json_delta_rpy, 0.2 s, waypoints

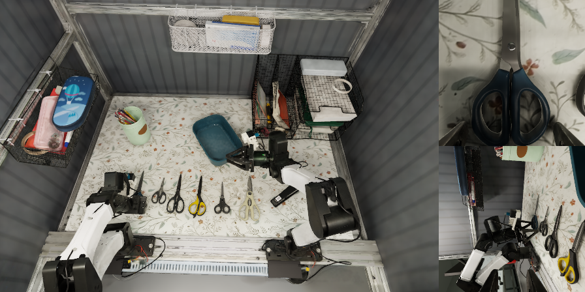R 284 -66 181, 7 99 -15, 3 -16 -99, 26. L 150 309 16, 28 -4 -96, -2 -100 3, 83. Camera -154 -40 963, 53 2 -85, 3 -100 0

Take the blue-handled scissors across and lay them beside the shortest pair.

{"right": {"grip": 0.28}, "left": {"position": {"x": 0.3, "y": 0.0, "z": 20.7}, "rotation": {"roll": -0.1, "pitch": 1.1, "yaw": 0.3}, "grip": 0.94}}
